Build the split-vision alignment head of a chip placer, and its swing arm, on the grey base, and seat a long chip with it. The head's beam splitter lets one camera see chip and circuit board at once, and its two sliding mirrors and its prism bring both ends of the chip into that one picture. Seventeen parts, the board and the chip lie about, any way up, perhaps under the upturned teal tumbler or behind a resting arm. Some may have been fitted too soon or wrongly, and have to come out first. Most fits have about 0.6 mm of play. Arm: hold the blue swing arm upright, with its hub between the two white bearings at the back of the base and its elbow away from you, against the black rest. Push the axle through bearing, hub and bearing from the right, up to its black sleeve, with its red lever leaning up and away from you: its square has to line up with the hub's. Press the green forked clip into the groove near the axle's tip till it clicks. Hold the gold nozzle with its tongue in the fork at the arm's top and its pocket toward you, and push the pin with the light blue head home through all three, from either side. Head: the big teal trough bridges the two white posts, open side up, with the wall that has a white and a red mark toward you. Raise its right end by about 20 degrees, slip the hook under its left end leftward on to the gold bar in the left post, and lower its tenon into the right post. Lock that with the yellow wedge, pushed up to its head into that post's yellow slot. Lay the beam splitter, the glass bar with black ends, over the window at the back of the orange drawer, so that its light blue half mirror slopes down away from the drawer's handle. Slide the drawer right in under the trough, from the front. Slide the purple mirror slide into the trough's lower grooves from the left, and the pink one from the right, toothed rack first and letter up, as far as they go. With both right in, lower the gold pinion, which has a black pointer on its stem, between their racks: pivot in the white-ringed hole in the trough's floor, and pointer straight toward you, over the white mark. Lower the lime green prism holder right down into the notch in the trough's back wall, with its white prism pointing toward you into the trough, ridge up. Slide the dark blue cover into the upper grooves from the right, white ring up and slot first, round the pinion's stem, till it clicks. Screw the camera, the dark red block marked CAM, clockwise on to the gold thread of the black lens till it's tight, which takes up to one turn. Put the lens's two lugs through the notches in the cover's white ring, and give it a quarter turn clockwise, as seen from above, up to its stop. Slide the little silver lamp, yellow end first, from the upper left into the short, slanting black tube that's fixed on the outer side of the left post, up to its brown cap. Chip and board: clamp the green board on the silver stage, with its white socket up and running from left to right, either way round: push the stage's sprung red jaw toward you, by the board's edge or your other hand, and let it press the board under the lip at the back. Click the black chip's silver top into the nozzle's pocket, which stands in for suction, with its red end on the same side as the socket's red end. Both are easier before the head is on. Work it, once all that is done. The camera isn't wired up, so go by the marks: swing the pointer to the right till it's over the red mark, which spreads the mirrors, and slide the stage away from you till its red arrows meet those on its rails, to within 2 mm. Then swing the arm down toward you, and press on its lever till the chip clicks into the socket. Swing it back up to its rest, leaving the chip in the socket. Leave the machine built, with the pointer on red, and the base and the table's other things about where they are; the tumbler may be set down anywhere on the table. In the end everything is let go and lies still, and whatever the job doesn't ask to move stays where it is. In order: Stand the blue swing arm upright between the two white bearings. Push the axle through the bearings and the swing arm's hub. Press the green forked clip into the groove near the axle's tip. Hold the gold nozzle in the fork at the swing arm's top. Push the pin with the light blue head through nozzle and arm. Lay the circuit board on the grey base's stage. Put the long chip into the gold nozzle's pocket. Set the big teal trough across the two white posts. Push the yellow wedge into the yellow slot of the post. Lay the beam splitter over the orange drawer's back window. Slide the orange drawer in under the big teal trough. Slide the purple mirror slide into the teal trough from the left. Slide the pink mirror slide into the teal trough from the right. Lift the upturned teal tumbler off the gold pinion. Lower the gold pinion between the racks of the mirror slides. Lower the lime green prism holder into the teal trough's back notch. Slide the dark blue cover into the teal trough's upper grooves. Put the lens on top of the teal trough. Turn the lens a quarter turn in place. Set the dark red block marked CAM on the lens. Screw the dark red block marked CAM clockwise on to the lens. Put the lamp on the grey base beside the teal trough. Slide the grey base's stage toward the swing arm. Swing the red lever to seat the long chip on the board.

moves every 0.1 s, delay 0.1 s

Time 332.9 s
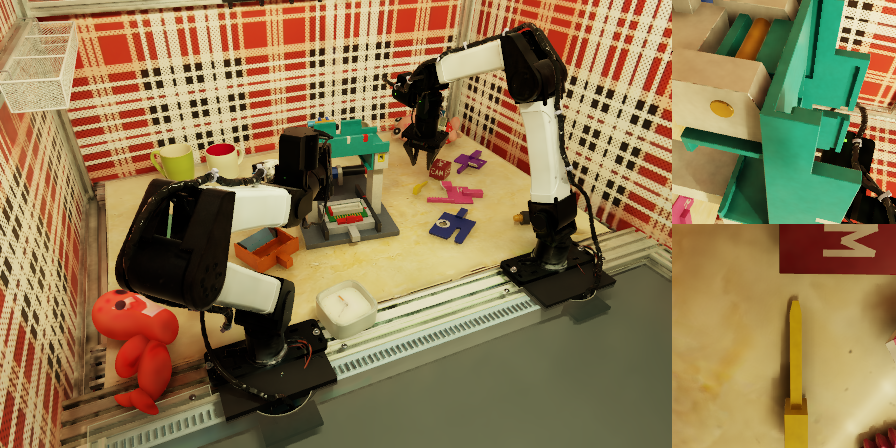C535 R557644518503599513583505445035 L494610460520520596495402521054

R504504498499499496500
R504503498499500497500
R504502499
R502500499
hold
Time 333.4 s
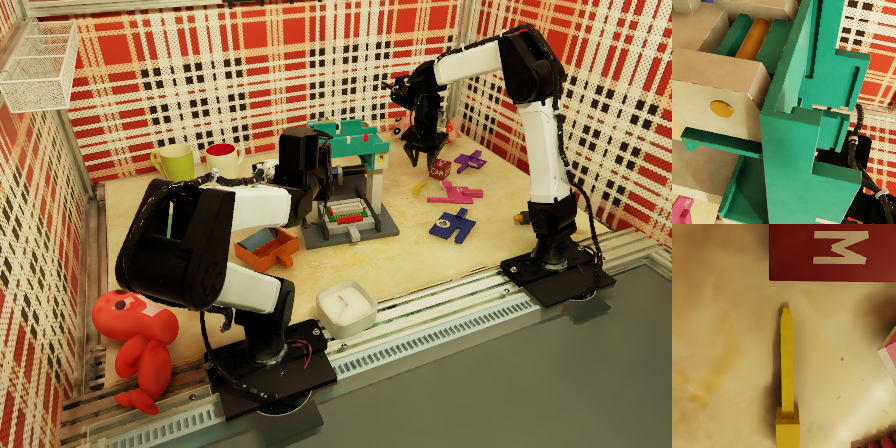C535 R558645518507599513583501445035 L494610460520520596495402521054

hold
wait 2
R502508502
R503515504499499501500
R504522505
R503527504
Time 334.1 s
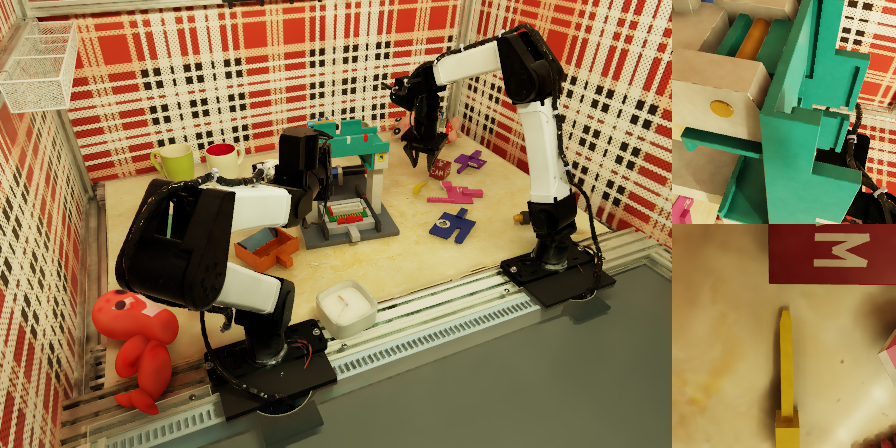C535 R558647519507599512584501445035 L494610460520520596495402521054

R503522502
R501520503
R500517503
R501518503
R502516502
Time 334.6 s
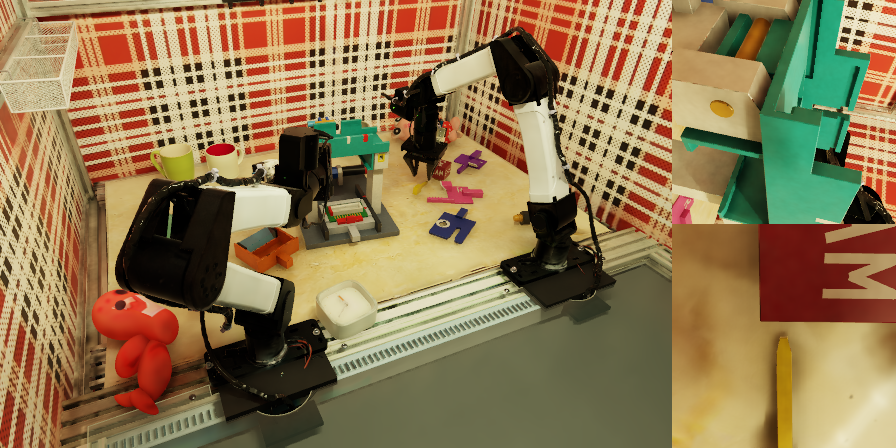C535 R559653519507599512584500445035 L494610460520520596495402521054

R502515501
R501514501
R502514501
R502515501
R502514500
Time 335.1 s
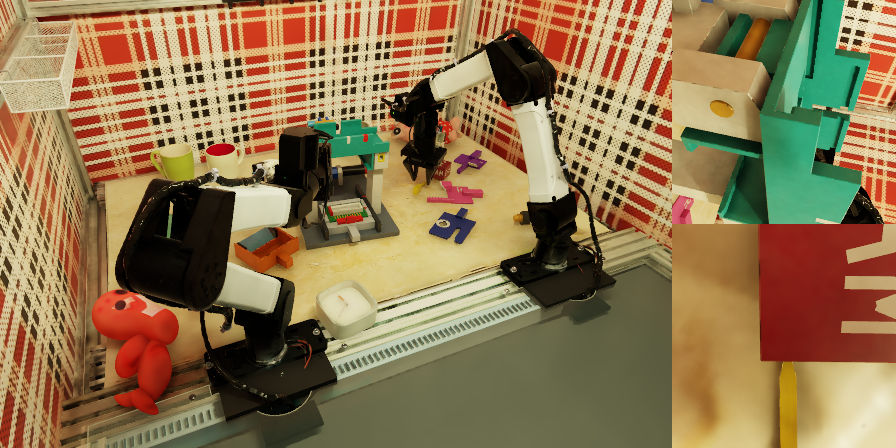C535 R559657520507599512584501445035 L494610460520520596495402521054

R502511499
R502508499
R502506499
R502506498
R502506498
